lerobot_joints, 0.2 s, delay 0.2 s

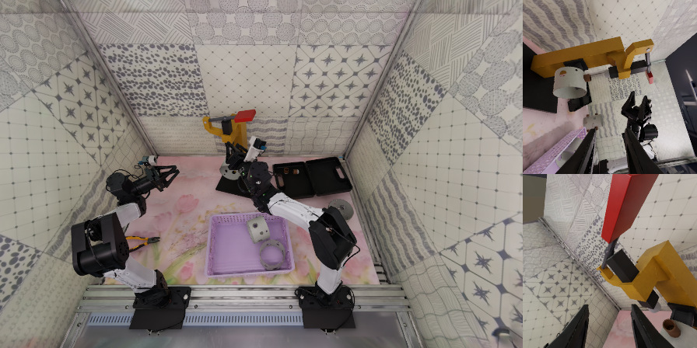R joints 43 102 75 42 13 36, 435 40 378, 85 47 24, 51 -60 -62, 46. L joints 20 94 49 57 76 -90, 399 284 280, 56 -82 7, -19 -5 98, 32. Camera -118 -60 895, 63 -1 -78, 0 -100 1
{"right_j1.pos": 42.8, "right_j2.pos": 102.2, "right_j3.pos": 75.2, "right_j4.pos": 42.1, "right_j5.pos": 12.6, "right_j6.pos": 35.7, "right_grip.pos": 50, "left_j1.pos": 20.5, "left_j2.pos": 93.6, "left_j3.pos": 49.0, "left_j4.pos": 57.0, "left_j5.pos": 76.2, "left_j6.pos": -90.3, "left_grip.pos": 35}

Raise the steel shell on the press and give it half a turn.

{"right_j1.pos": 49.9, "right_j2.pos": 112.2, "right_j3.pos": 76.2, "right_j4.pos": 53.3, "right_j5.pos": 37.7, "right_j6.pos": 49.4, "right_grip.pos": 50, "left_j1.pos": 20.5, "left_j2.pos": 93.6, "left_j3.pos": 49.0, "left_j4.pos": 57.0, "left_j5.pos": 76.2, "left_j6.pos": -90.3, "left_grip.pos": 35}
